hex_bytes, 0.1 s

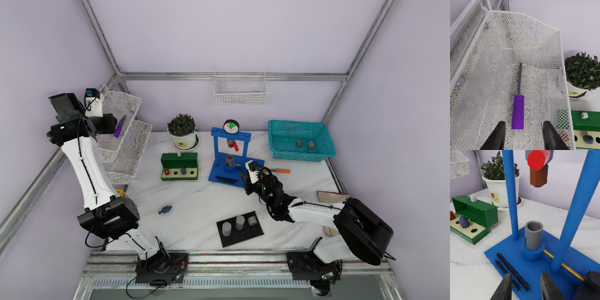R 90 711 445, -53 26 81, 84 0 55, 29. L -437 474 527, -11 56 82, 99 6 9, 35. Camera 869, 0 77 63, 100 0 0

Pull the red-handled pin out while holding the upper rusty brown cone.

800800800800800800B1184687178A7B08558119B5
